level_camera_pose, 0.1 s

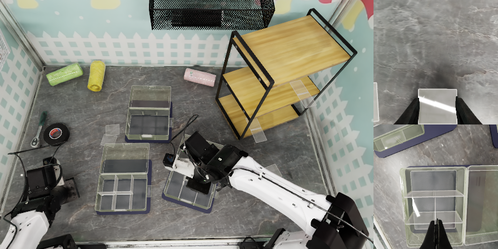R 50 758 217, -27 96 10, 31 -1 95, 1. L -368 849 205, -16 89 44, 94 0 34, 47. Camera 863, 4 88 47, 100 -4 0
R513689304473596510531499595001 L408712301484589544594500534047

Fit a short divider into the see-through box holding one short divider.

R513692304474596509531499595000 L409713300486590541594499533044
